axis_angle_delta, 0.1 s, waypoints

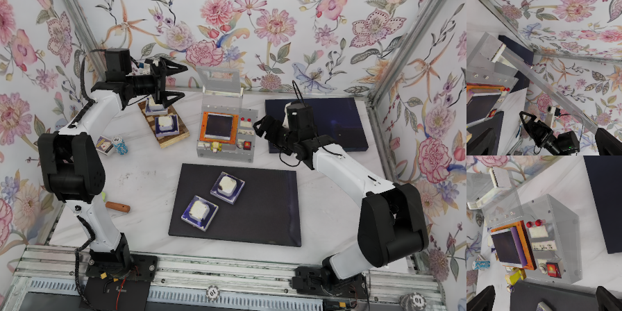R 397 -101 177, 63 48 -61, -3 -77 -64, 93. L 488 172 284, 46 -85 -25, 17 -19 97, 94. Camera -149 -29 865, 55 4 -83, 7 -100 1

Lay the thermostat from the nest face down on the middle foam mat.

right position: -0.4 1.0 2.9; rotation: 0.97 -0.19 0.13 10.9; gripper: 9.4
left position: -3.8 0.4 -1.6; rotation: 0.90 -0.44 0.04 16.1; gripper: 9.4
